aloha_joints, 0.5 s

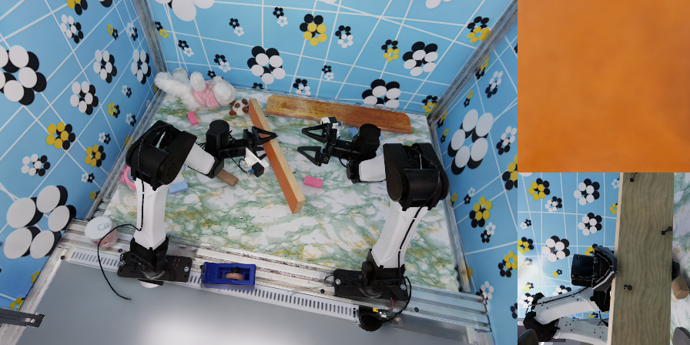R joints 7 112 46 67 -73 91, 373 -99 172, 18 98 0, 0 0 -100, 89. L joints -23 117 50 59 45 92, 392 2 127, 35 -93 -11, -11 8 -99, 65. Camera -193 13 851, 54 2 -84, 8 -100 2
[-0.406, 2.037, 0.870, 1.028, 0.789, 1.606, 0.72, 0.119, 1.951, 0.803, 1.163, -1.283, 1.588, 0.98]

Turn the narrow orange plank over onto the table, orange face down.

[-0.406, 2.025, 0.909, 1.136, 0.809, 1.577, 0.57, 0.132, 1.969, 0.804, 1.192, -1.263, 1.597, 0.98]
